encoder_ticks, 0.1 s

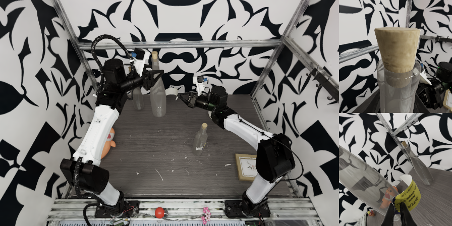R joints 24 100 77 21 -40 37, 434 4 327, 45 89 -4, 71 -38 -60, 7. L joints -10 91 102 -11 42 -1, 424 101 481, 59 -81 -3, -81 -59 4, 32. Camera -129 54 887, 63 0 -78, 0 -100 -1
2322,3187,2926,2289,1596,2463,7,1931,3088,3213,1924,2523,2033,32

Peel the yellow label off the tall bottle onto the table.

2305,3185,2928,2307,1566,2459,0,1932,3085,3211,1926,2507,2044,0
